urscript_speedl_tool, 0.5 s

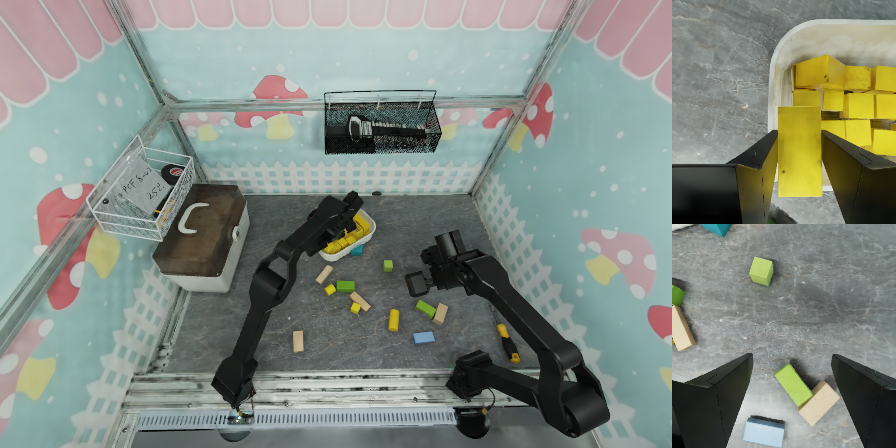R 276 736 380, -12 91 40, 96 0 28, 59. L -32 778 547, -23 93 30, 80 0 60, 24. Camera 887, 1 78 62, 100 -1 0

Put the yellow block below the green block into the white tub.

speedl(in_tool([0.000, 0.000, 0.000, 0.00, 0.00, 0.00]), a=5) # right
rq_move(78) # right
speedl(in_tool([-0.002, 0.027, 0.088, 0.00, -0.01, 0.02]), a=5) # left
rq_move(185) # left
